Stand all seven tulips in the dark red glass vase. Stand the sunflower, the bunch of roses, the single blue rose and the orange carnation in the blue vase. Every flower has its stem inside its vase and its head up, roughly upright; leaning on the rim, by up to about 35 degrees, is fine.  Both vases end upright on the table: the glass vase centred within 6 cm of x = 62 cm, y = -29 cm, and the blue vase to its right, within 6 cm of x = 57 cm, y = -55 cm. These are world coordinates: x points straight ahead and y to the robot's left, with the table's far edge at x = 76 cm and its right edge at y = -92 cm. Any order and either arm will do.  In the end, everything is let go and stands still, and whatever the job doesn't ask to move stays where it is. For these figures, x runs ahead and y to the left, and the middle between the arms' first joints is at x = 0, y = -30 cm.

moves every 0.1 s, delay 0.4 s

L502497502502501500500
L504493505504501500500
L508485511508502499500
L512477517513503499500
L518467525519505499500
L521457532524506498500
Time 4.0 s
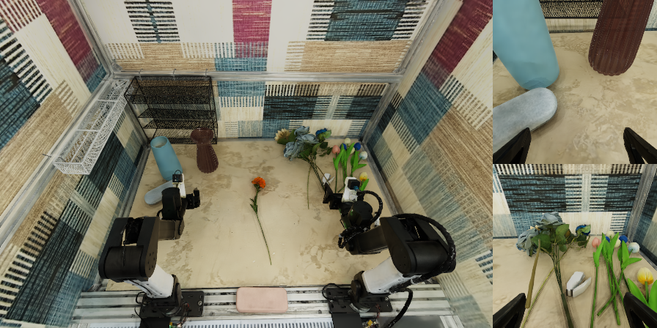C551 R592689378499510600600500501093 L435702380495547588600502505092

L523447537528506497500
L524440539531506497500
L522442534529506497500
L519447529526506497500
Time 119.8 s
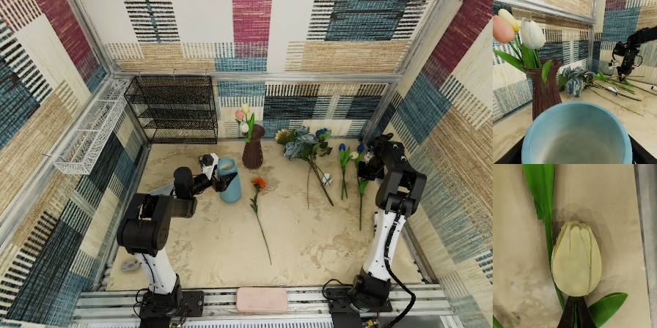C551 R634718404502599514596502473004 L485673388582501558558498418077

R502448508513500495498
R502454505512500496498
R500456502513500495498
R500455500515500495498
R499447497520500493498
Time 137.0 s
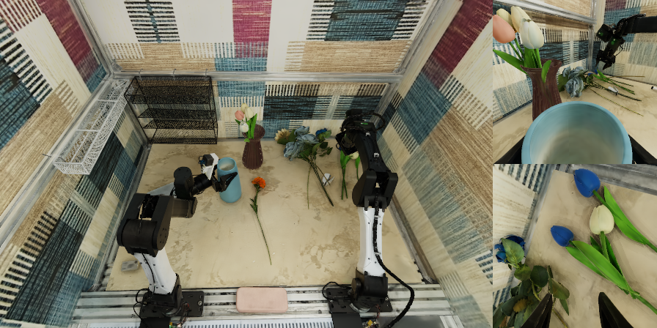C551 R614699434521587545542534416043 L485673388582501558558498418077

R516510516506483501495
R505519513503486501500
R499521510501490501500
R497515509501493500500
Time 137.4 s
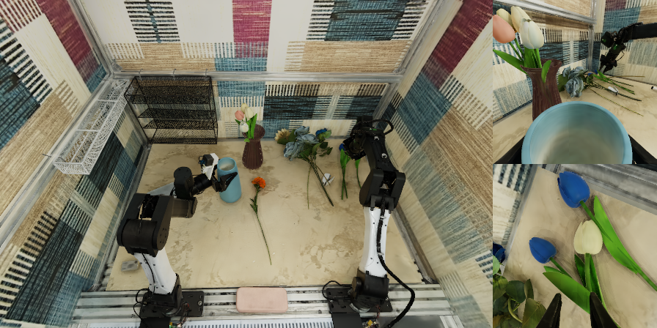C551 R624705434514587547549535420027 L485673388582501558558498418077

R499508509502495500500
R500501510503496499500
R500498509504496499500
R500497507503497499500
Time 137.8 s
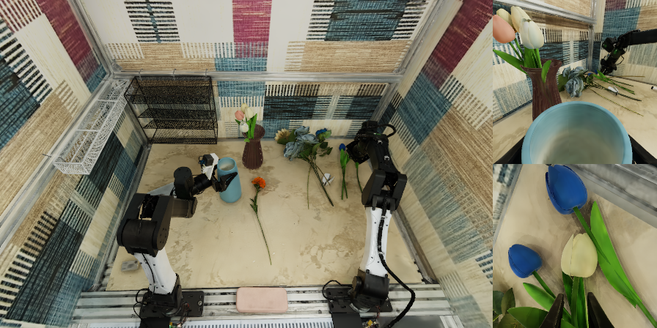C551 R627713435508588546555534424023 L485673388582501558558498418077

R499497507503497499500
R500497506503497499500
R499497506503497499500
R499497506503497500500
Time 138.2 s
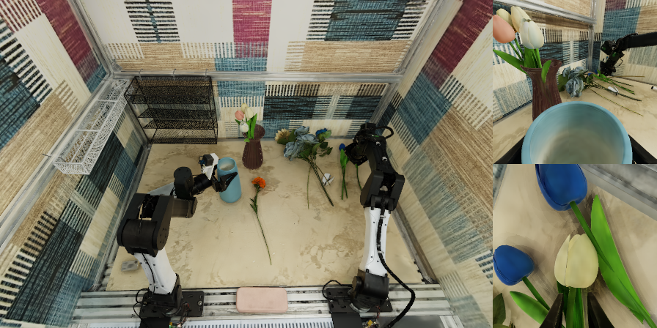C551 R627716435507589545556534425023 L485673388582501558558498418077

R499497506503497500500
R499496506503497500500
R500496506503498499500
R500497504
R501498503
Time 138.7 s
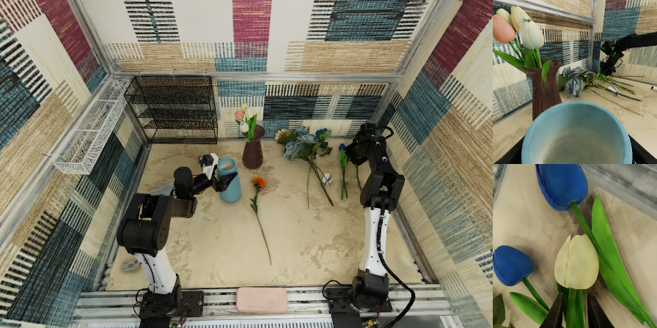C551 R627717436507589546557534425023 L485673388582501558558498418077

hold
R500498500
R500498500500500500477
R500498500500500500477
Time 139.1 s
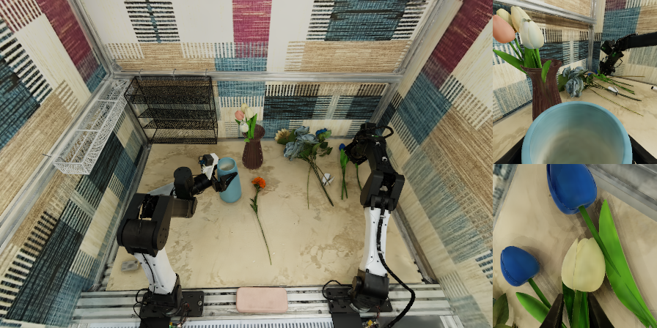C551 R627716437507588548558535427023 L485673388582501558558498418077

R500498499500500500492
R500498499
hold
hold
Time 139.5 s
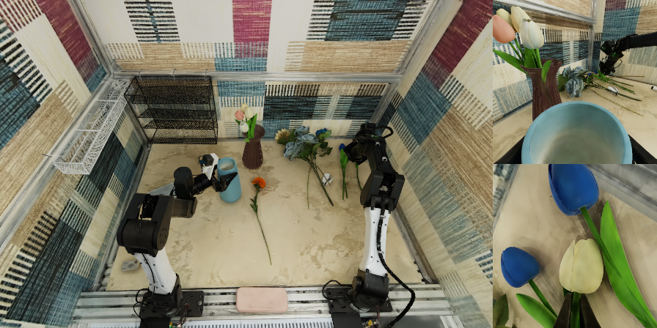C551 R627716437507587548559535427007 L485673388582501558558498418077

hold
hold
hold
R500498500
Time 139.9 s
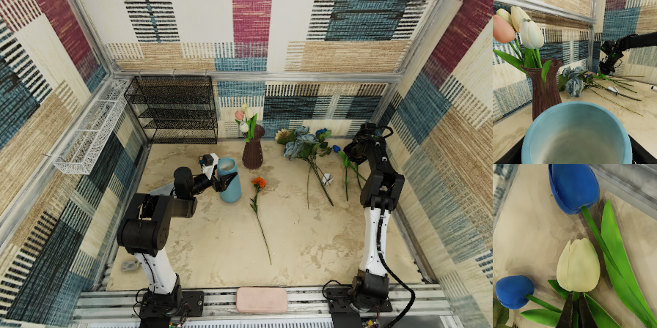C551 R627716437506587548559536427005 L485673388582501558558498418077

R500497500
R500497501
R500497501
R501497501
R501497501
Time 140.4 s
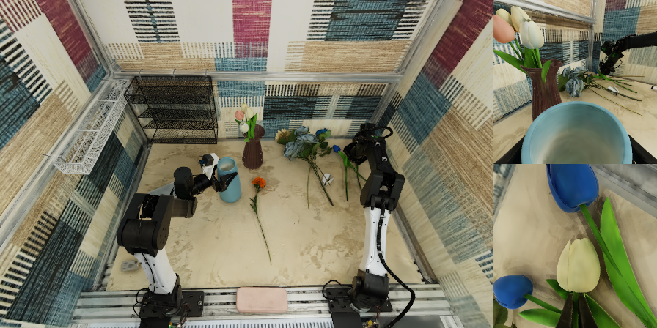C551 R627717437506588548559535427005 L485673388582501558558498418077

R501497501
R500497501
R500497501
R500497501
R501494501
R500492501
R501486501502500500496
R500485500502500500496
R500479500503500499496
R500468501505500499496
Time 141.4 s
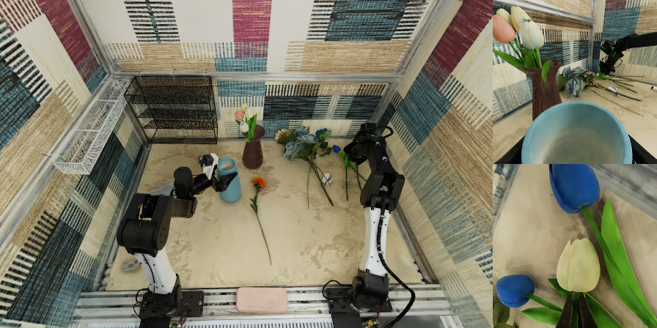C551 R627715437506587548559536428005 L485673388582501558558498418077

R501461502506500499496
R501460502507500499496
R500466500506500499496
R500469499506500498496
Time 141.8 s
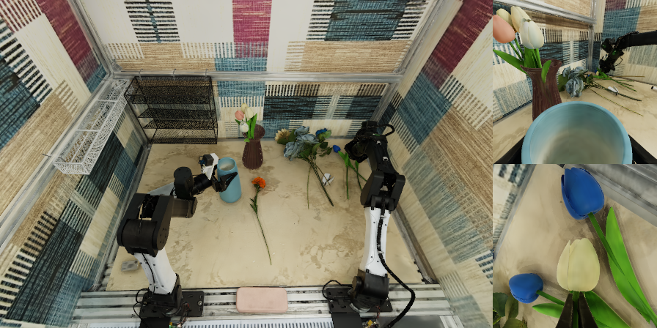C551 R627712438507586550559537428005 L485673388582501558558498418077

R499471497508500497496
R499470497511500496496
R498464496516501493496
R498453498522501490496
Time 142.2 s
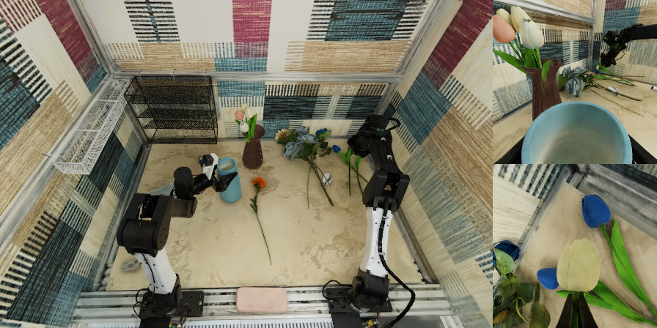C551 R627701439508583555560541431005 L485673388582501558558498418077

R497440494529501487496
R494429493535500485496
R490422488539500484496
R489417486543500483496
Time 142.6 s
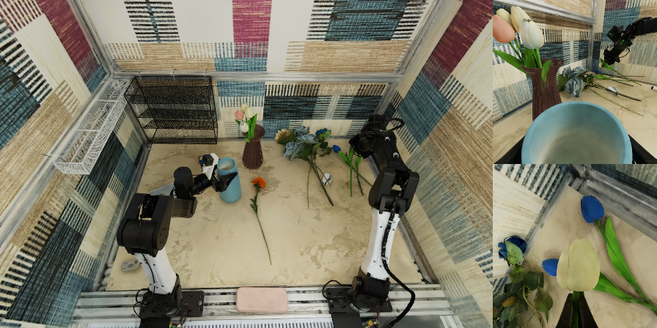C551 R626696433510580559560542432005 L485673388582501558558498418077

R487415480544501482496
R486414474544502482496
R484410472541503483496
R484406470538504485496
